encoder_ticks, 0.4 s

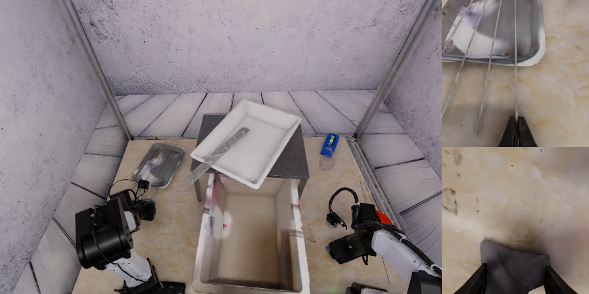R joints -6 67 27 -42 -5 -31, 177 -309 14, 15 7 -99, 42 -91 0, 61. L joints 31 90 22 21 26 25, 313 403 18, 75 -8 -66, -10 -99 1, 2. Camera -150 43 883, 67 9 -74, 9 -100 -4
1979,2815,2353,1569,1987,1695,61,2397,3071,2295,2286,2349,2335,2

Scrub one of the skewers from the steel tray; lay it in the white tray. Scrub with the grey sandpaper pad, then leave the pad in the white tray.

1979,2816,2356,1569,1987,1695,50,2397,3071,2295,2286,2349,2335,0
